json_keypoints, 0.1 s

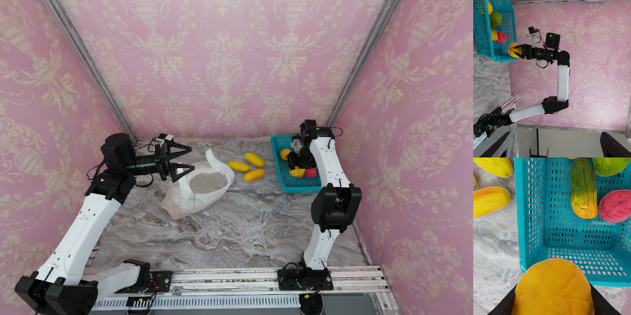R 395 -313 187, 17 4 -98, 9 -100 -3, 59. L 265 96 414, 22 -97 -8, 1 -8 100, 83. Camera -110 -45 880, 63 -1 -77, -1 -100 0
{"right": {"points": [374.7, -317.6, 305.3, 391.2, -273.2, 188.1, 398.5, -352.3, 186.1]}, "left": {"points": [239.1, 212.6, 423.3, 265.7, 91.9, 465.4, 265.0, 99.9, 362.5]}}

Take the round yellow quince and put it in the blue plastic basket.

{"right": {"points": [387.2, -335.3, 261.2, 400.8, -297.8, 142.2, 403.8, -371.3, 142.1]}, "left": {"points": [239.0, 212.6, 423.3, 265.8, 91.8, 465.9, 265.1, 100.0, 362.0]}}
